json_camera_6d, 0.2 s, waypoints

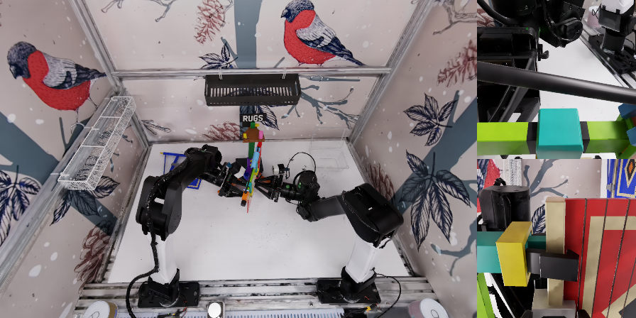R 74 96 832, -96 -21 19, 1 65 76, 25. L 29 115 793, 91 41 3, -30 72 -62, 38. Camera 876, -1 -65 -76
{"right": {"position": [0.074, 0.096, 0.832], "rotation": [0.278, -0.734, 0.620, 0.011, 0.648, 0.762], "gripper": 0.025}, "left": {"position": [0.029, 0.115, 0.793], "rotation": [0.273, -0.558, -0.784, -0.303, 0.723, -0.621], "gripper": 0.038}}

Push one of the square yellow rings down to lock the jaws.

{"right": {"position": [0.073, 0.099, 0.836], "rotation": [0.272, -0.730, 0.627, 0.018, 0.655, 0.755], "gripper": 0.000}, "left": {"position": [0.017, 0.113, 0.797], "rotation": [0.280, -0.559, -0.780, -0.300, 0.721, -0.624], "gripper": 0.039}}
